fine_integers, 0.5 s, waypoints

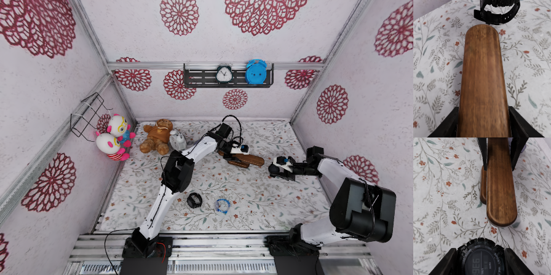R 312 -287 105, 36 68 -64, 93 -28 24, 53. L 407 -132 76, -8 -76 -64, -91 32 -27, 51. Camera -58 59 799, 64 -1 -77, -1 -100 0
31211,-28680,10485,-19881,-16573,-11255,5308,40673,-13179,7644,12984,-20795,9081,5052

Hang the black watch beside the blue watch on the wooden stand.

33051,-28920,12056,-19373,-15772,-12591,4012,40260,-12958,7226,12652,-20656,8982,3803
